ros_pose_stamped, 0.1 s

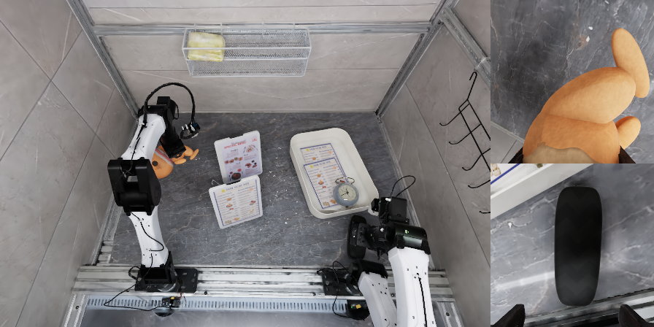R 122 -333 110, 25 -5 -97, -25 -97 -1, 75. L 450 328 130, 16 8 -98, -81 -56 -18, 61. Camera -104 28 932, 52 3 -85, 2 -100 -2
right_pose: {position: {x: 0.1218, y: -0.3326, z: 0.1102}, orientation: {x: 0.984, y: -0.124, z: 0.127, w: 0.012}}
right_gripper: {position: 0.0748}
left_pose: {position: {x: 0.4501, y: 0.3279, z: 0.1300}, orientation: {x: -0.881, y: 0.464, z: -0.051, w: 0.073}}
left_gripper: {position: 0.0609}

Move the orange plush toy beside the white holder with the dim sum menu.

right_pose: {position: {x: 0.1158, y: -0.3344, z: 0.1038}, orientation: {x: 0.984, y: -0.134, z: 0.114, w: 0.013}}
right_gripper: {position: 0.0741}
left_pose: {position: {x: 0.4247, y: 0.3191, z: 0.1670}, orientation: {x: -0.873, y: 0.478, z: -0.074, w: 0.067}}
left_gripper: {position: 0.0207}
